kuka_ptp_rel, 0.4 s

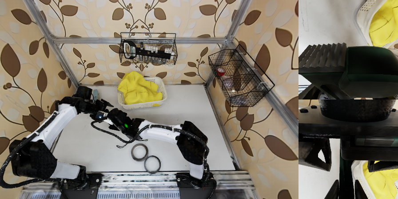R joints 63 107 80 -3 21 -28, 292 151 207, 67 57 -48, 73 -39 57, 24. L joints -8 82 69 -53 28 -71, 322 180 197, 32 -52 -79, 74 -39 55, 75. Camera -125 -55 859, 63 0 -77, -1 -100 0

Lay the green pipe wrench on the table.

R: GRIP(0.0)
L: PTP_REL {A1 -0.06, A2 -0.01, A3 0.17, A4 -0.02, A5 -0.14, A6 -0.14}
L: GRIP(70.3)
